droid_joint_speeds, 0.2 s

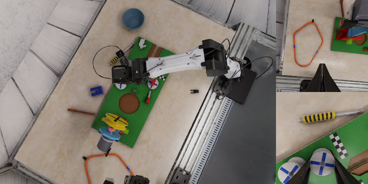R joints 32 133 109 -56 18 59, 445 -91 43, 31 -18 -93, -49 -87 0, 53. L joints -2 62 62 -65 0 -10, 242 300 194, 41 -1 -91, 13 -99 7, 0. Camera 318 72 845, 6 -12 -99, -89 -46 0

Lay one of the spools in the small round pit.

[0.01, -0.05, 0.01, 0.06, 0.03, -0.04, 0.82, 0.00, 0.00, 0.00, 0.00, 0.00, 0.00, 1.00]
